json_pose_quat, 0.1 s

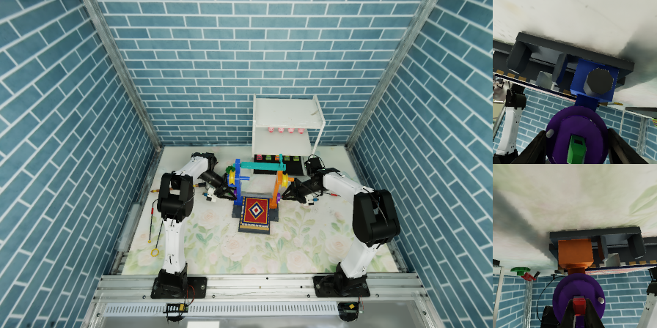R 339 -122 89, 4 71 -71, -99 9 4, 10. L 361 103 84, -26 -77 -59, 95 -9 -31, 57. Camera -122 58 892, 63 -1 -78, -1 -100 0
{"right": {"position": [0.339, -0.122, 0.089], "rotation": [0.269, -0.616, 0.689, 0.273], "gripper": 0.010}, "left": {"position": [0.361, 0.103, 0.084], "rotation": [0.187, 0.609, 0.649, -0.415], "gripper": 0.057}}

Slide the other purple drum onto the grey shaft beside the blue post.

{"right": {"gripper": 0.000}, "left": {"position": [0.362, 0.097, 0.084], "rotation": [0.185, 0.608, 0.652, -0.413], "gripper": 0.016}}
